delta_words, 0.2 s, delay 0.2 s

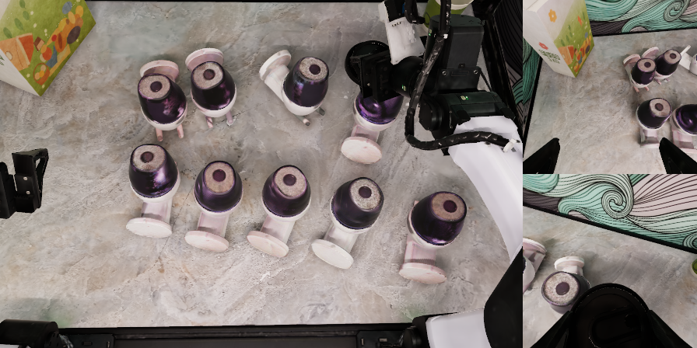R 203 631 458, -31 58 75, 93 1 38, 70. L -303 525 230, 7 64 76, 100 0 -9, 93. Camera 828, 2 93 37, 100 -2 0

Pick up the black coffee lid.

R right 43 down 17 near 11 tipnear 1 cw 1 close 5 L right 0 tipaway 0
